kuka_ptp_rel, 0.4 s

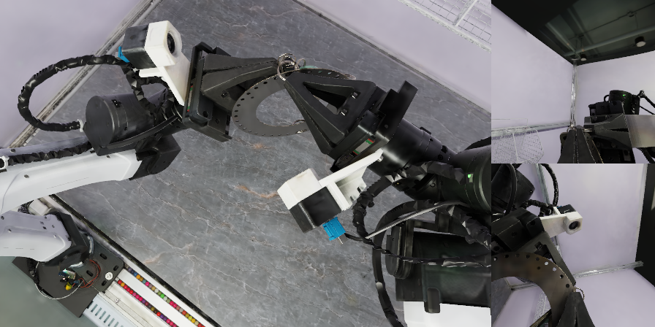R joints 31 102 98 16 -61 -71, 336 63 448, -3 99 11, 15 -10 98, 2. L joints -21 87 48 89 25 -30, 338 102 438, 42 -60 68, -85 -52 6, 0. Camera 169 7 769, 22 16 -96, 58 -81 0

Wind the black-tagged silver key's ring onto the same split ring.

R: PTP_REL {A1 0.12, A2 -0.03, A3 -0.05, A4 -0.47, A5 0.06, A6 -0.21}
R: GRIP(0.0)
L: PTP_REL {A1 2.57, A2 -5.28, A3 -0.48, A4 -9.76, A5 5.50, A6 0.68}
L: GRIP(15.0)
